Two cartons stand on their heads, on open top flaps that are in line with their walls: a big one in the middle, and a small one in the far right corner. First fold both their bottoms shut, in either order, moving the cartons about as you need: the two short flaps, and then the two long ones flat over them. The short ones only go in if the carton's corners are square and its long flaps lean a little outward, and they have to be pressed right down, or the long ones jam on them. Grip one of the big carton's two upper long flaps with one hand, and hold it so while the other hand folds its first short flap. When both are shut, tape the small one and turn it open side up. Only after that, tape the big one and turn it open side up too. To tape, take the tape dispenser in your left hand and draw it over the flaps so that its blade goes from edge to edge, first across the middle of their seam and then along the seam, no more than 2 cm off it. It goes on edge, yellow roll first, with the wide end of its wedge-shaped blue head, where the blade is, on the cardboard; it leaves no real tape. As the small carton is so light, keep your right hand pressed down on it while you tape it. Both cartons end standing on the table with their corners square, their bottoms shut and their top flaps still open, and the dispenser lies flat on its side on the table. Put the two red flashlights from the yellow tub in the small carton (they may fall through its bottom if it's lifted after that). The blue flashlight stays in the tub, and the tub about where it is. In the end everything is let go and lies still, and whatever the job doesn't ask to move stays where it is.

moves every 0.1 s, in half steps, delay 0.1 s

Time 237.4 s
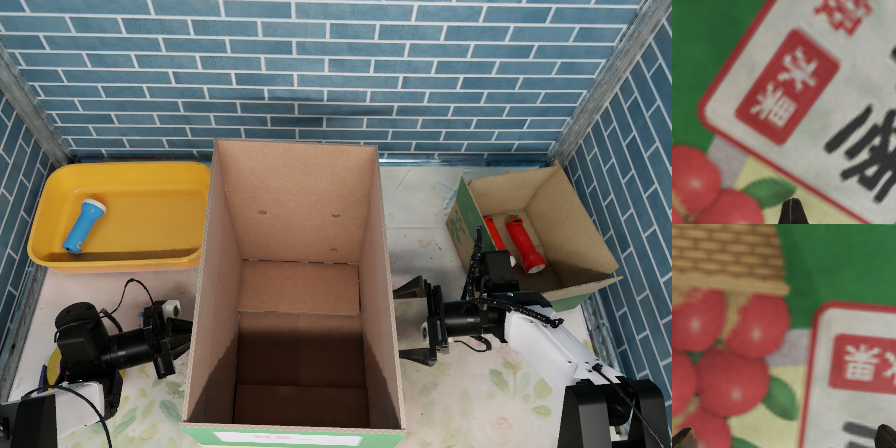C558 R528701326404529500503512401093 L457702323595506532486420558000

R499500493 L500496503
R499502493 L500496503
R499502496
R499502496
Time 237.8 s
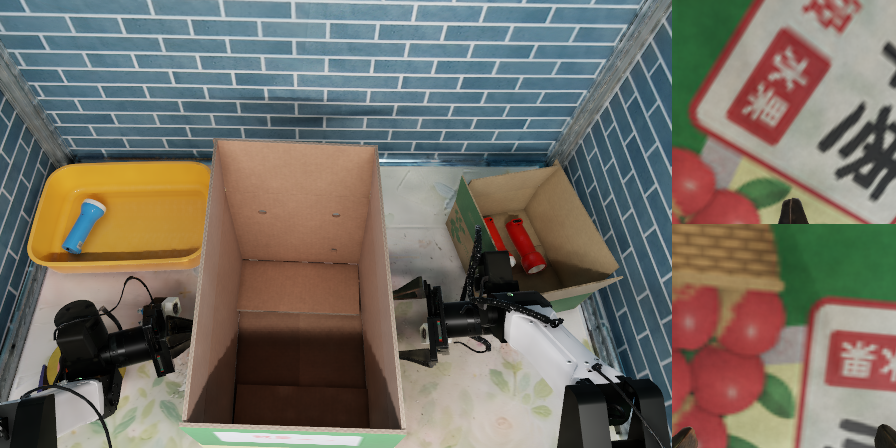C558 R528701326404528500504511401093 L457701324595506531487418556000

R500504497
R500504497
R500504497
hold
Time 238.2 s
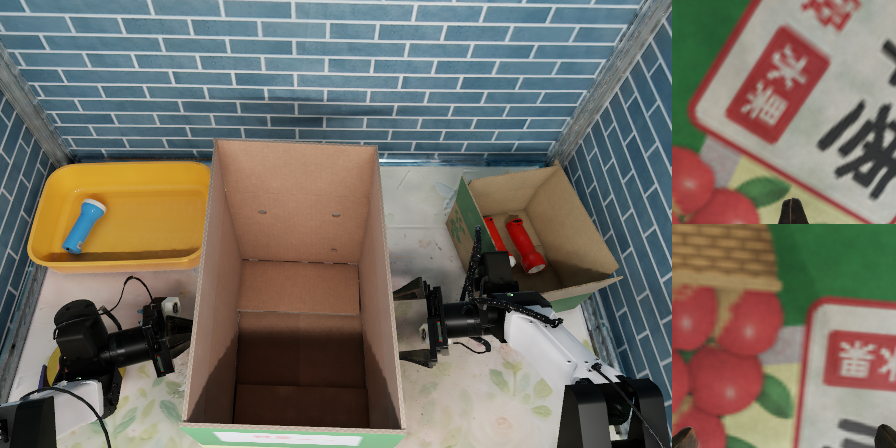C558 R528701325404528499504510401093 L457701324595506531487418556000

hold
hold
hold
R496500493503500500500 L502502509503500500500
R493500485506500500500 L506504516
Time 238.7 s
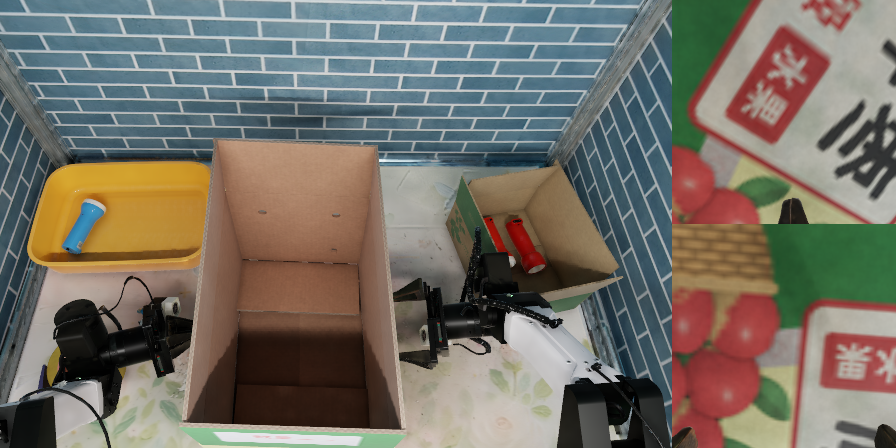C558 R528702325404528499504510401093 L457701324595506531487418556000

R489498475507500499500 L507506528504498502500
R486488470510498499500 L510510536
R485482479511498501500 L512510529
R488484489508498501500 L510510521
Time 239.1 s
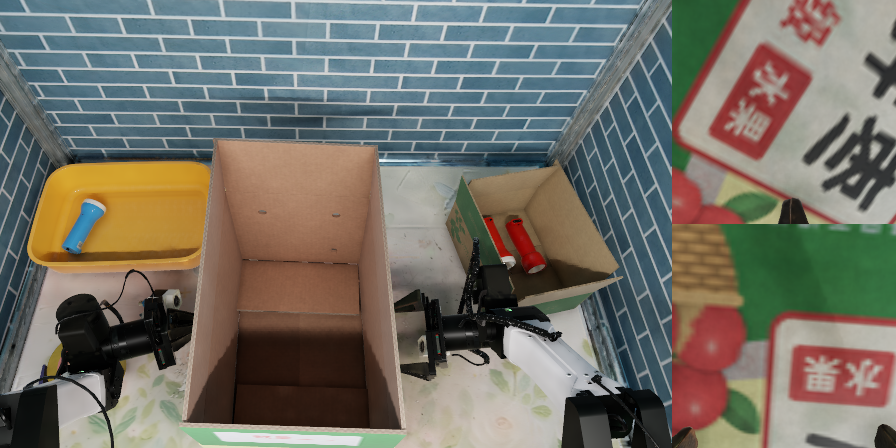C558 R527703320404527499504510401093 L457700327595505531487416553000

R485484494505498503500 L515510503497500500500
R479478494504496507500 L522512492496504498500
R474474488505492509500 L530514483493508498500
R471468488505490512500 L533518477490512498500
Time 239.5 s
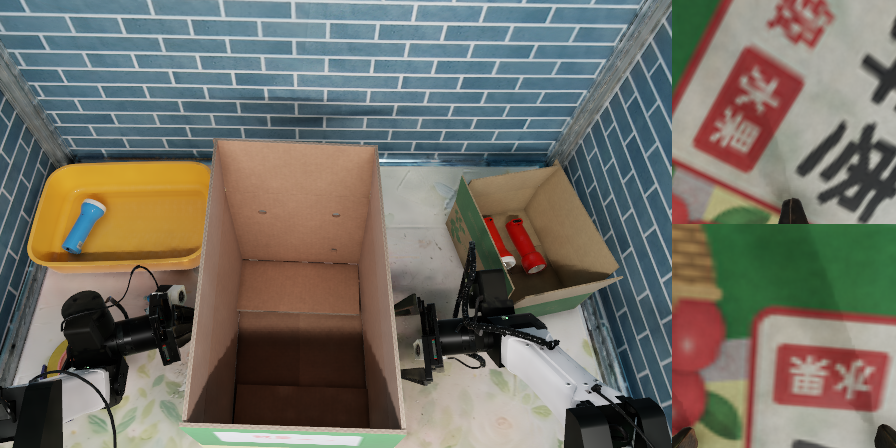C558 R525703318403526497505510401093 L459700328596505529488415552000

R470466489506490510500 L536520468489514496500
R466464487509490511500 L541520458489518496500
R465466490513490510500 L541516450489520496500
R466466494516492507500 L542514444489522496500
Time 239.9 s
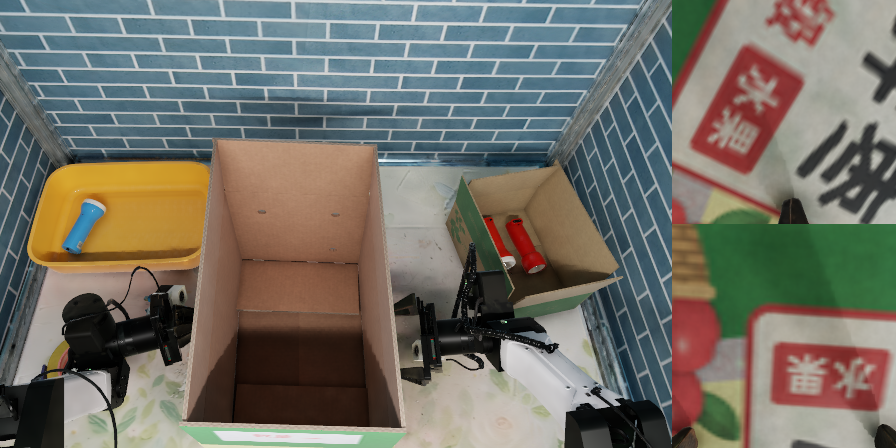C558 R524703319403525499504509400093 L459700328595504531487415551000

R468466496518492506500 L542514441486524496500
R468468496518494506500 L542514438486526496500
R470470492518492506500 L541514443486526496500
R473472489517490504500 L539516447486526496500
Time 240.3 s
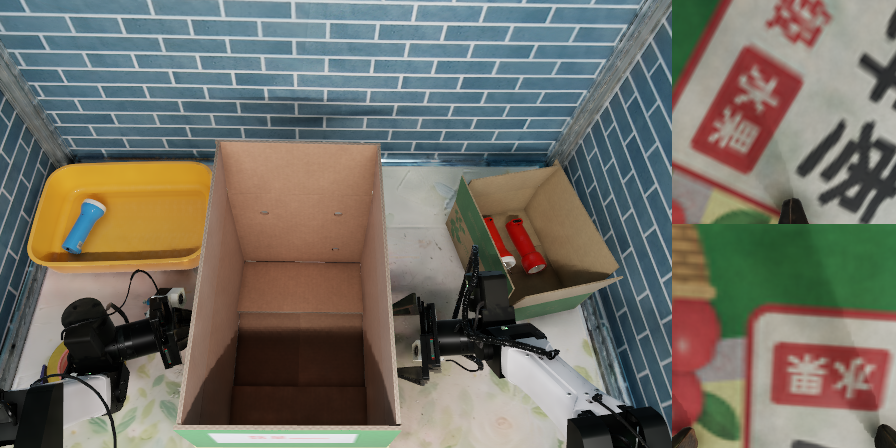C558 R524703319403525502501509400093 L460700326595505532487415552000

R482476500513490503500 L527520451486522496500
R491478511510492499500 L517524455485518497500
R501482517509494498500 L506520464487514497500
R511486522509498498500 L495516473489510496500
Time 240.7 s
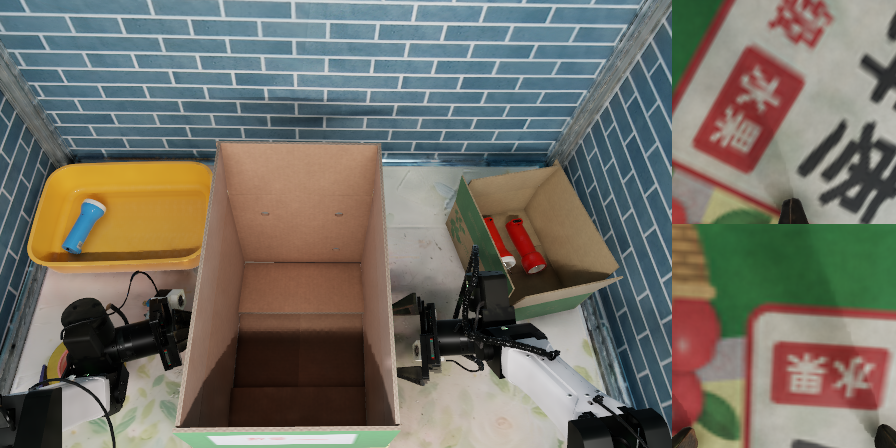C558 R524703320404526501501508400093 L459700326595505531488416552000

R518490524509500498500 L489510483493506498500
R521492525506504498500 L481504495497500500500
R519492526506504498500 L480502501
R514492523504504499500 L484500503500496500500
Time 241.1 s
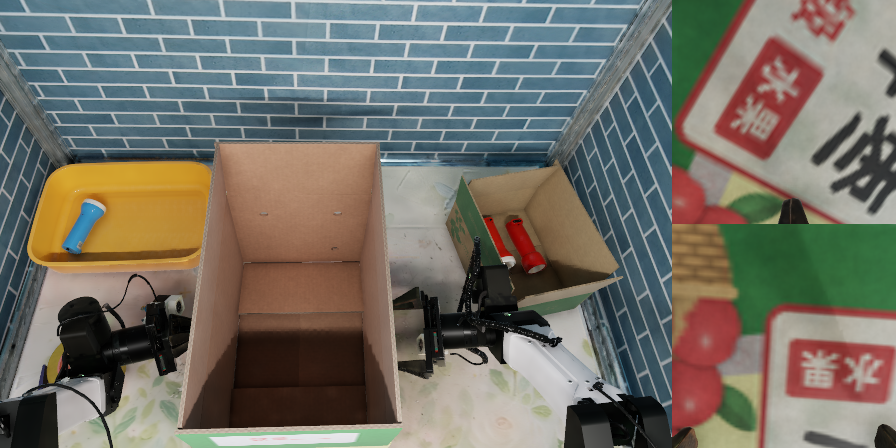C558 R526703322404528501501509400093 L458701324595506529488417554000

R507490518 L494504500
R504490515 L497504497
R502488512507500499500 L500504497
R503488513507500499500 L500504497
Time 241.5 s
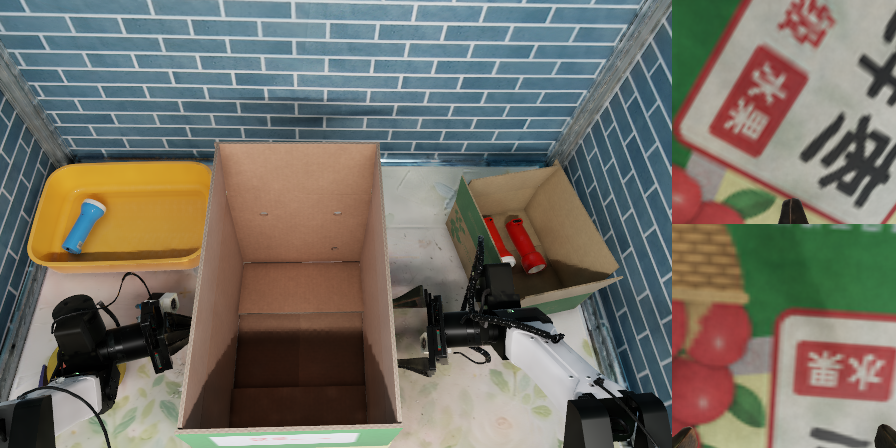C558 R528703323404528502501509400093 L456700325595506530488416553000

R502488514507500499500 L500504497
R502488514 L500504497
R501490510 L500506497
R501496504 L500506497
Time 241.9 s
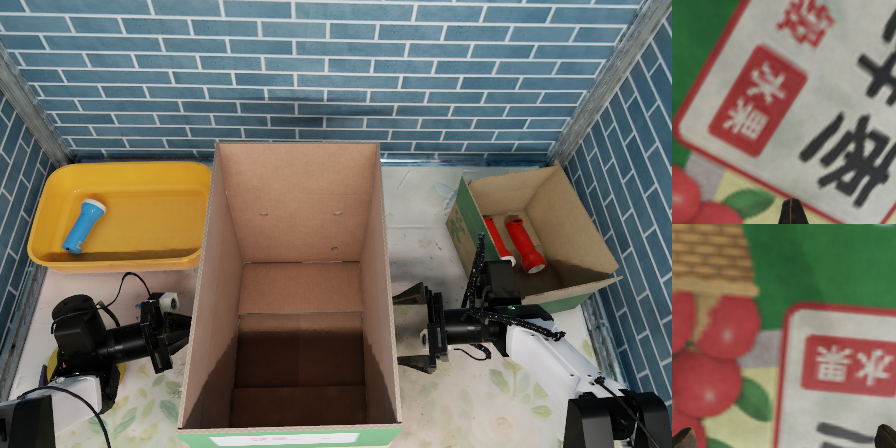C558 R528702324404528502501511401093 L456700325595505530488416553000

R501498502 L499506496
L499508496
L500506497
L502506499
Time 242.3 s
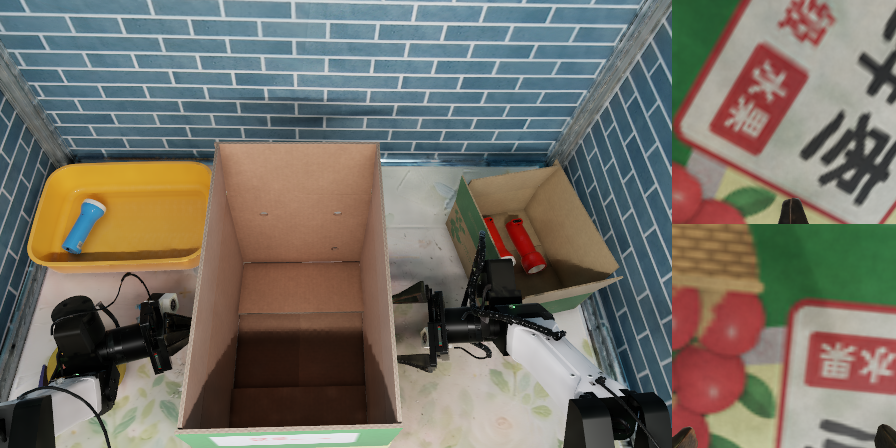C558 R528702324404528503501512401093 L456700324595505531487416554000

L500504500
hold
hold
hold
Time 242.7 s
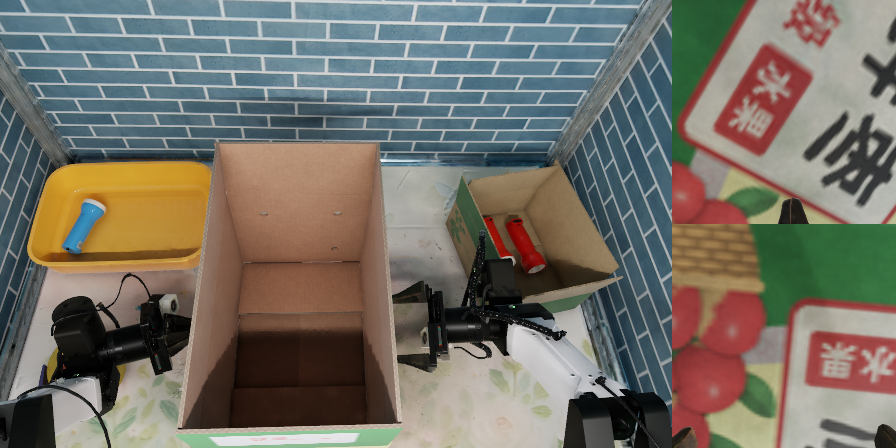C558 R528702324404528503501512401093 L456701324595505530487417554000

R503488487498500501500 L493498514504490505514
R507478474496498501500 L485494528508480506509
R515454459497496503500 L471484540512466508524
R522434448497496505500 L459476547515456511517
R528420446498496507500 L451462554519452513532
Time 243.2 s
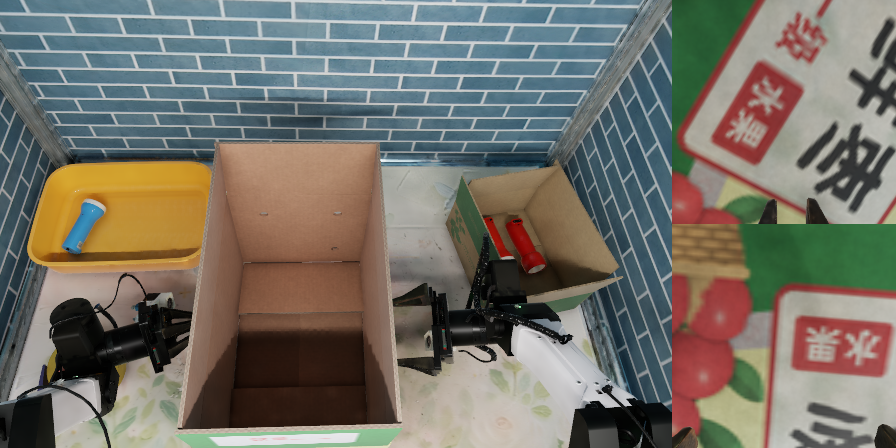C558 R529698322404528502501511401093 L454701327592507537485416552021

R531416443498496507500 L448450559526450515522
R528432453497498505500 L448446559526452515533
R526448460495498504500 L448446559524454514523
R517470470494498502500 L453448553522460513529
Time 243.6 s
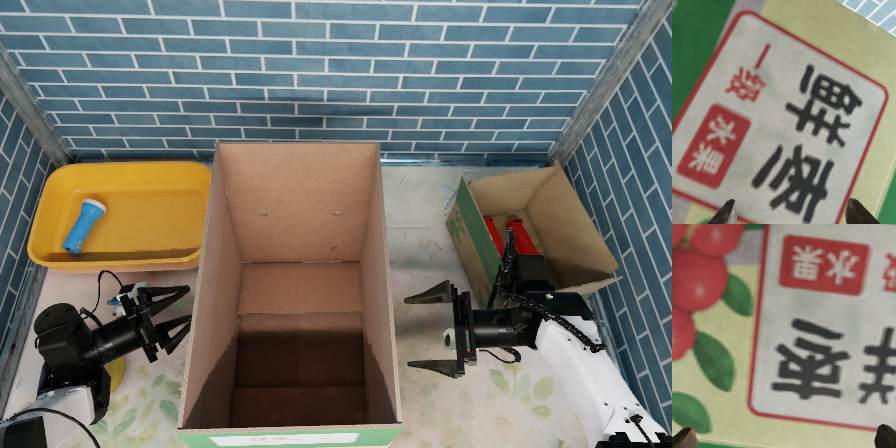C558 R535687318404528504500515401093 L448696333582508556481411542064

R512484480494498500500 L459448547520464512517
R504496486494498500500 L470454538519472510516
R501500492494500500500 L476460531518478509507
R499504493494500500500 L482468523514486507500
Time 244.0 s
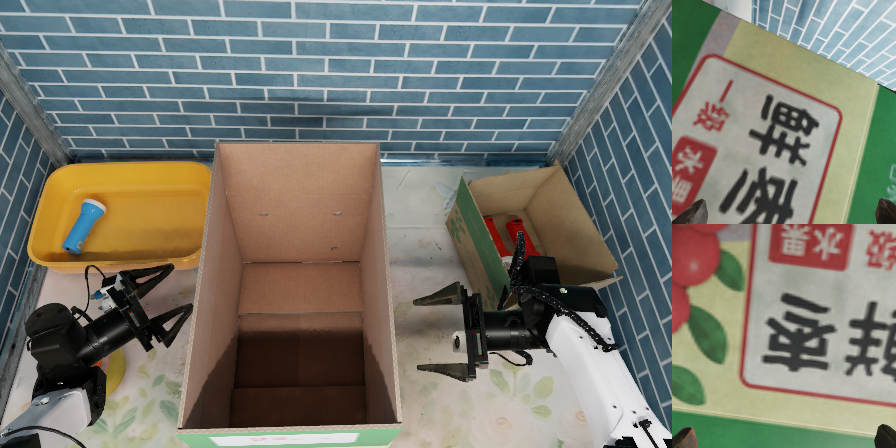C558 R537683316404528503501515401093 L444693337574508567479408534091

R500504494 L487468519514490507500
R500504494 L489468515514492507500
R499504496 L490470513512492505500
R499504496 L490470513512492505500
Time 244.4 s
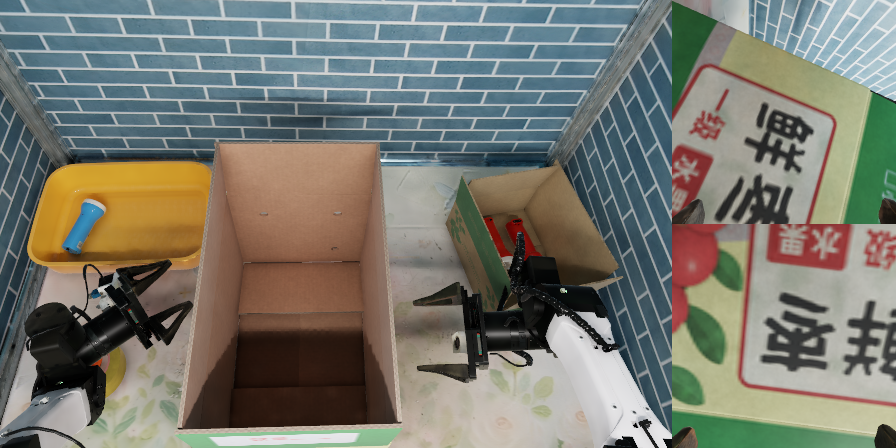C558 R537683316404528503501514401093 L443692338572508568479408533093

R499504496 L490470513512492505500
R499504496 L493474511511494504500
R499504496 L495484507508496504500
R499504496 L497494503
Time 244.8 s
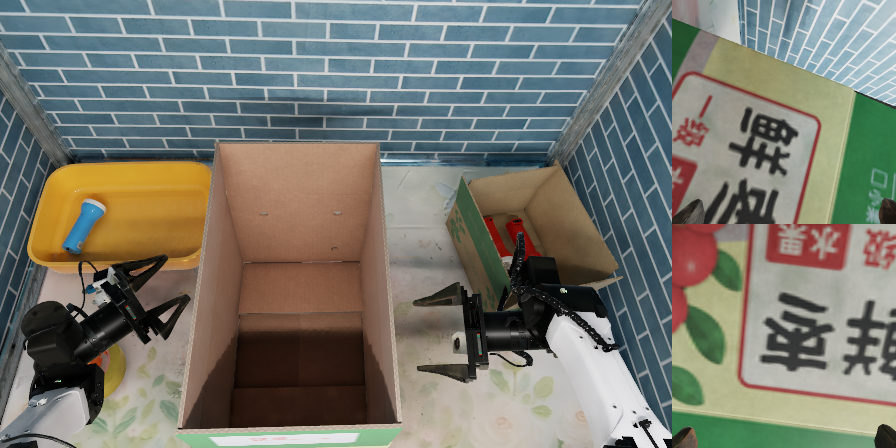C558 R537683316404528503501514401093 L442689340570506571479406529093

R500504497 L498496501
R500504497 L500496500
hold
hold
